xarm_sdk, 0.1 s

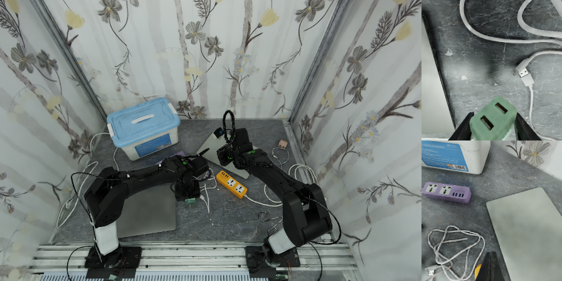R 387 -109 169, 57 49 -67, 65 -76 0, 0. L 216 21 63, -6 -6 -100, 17 -98 5, 43. Camera -127 -68 887, 63 0 -78, 0 -100 0
right.set_servo_cartesian([386.6, -108.7, 169.3, -179.6, -48.2, 40.0])
right.set_gripper_position(0)
left.set_servo_cartesian([215.9, 21.1, 62.7, 177.3, 4.2, 9.5])
left.set_gripper_position(389)

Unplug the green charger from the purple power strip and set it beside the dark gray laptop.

right.set_servo_cartesian([387.5, -107.2, 170.2, -179.1, -48.2, 40.0])
left.set_servo_cartesian([200.0, 28.5, 43.7, 180.8, 6.2, 10.8])
left.set_gripper_position(0)
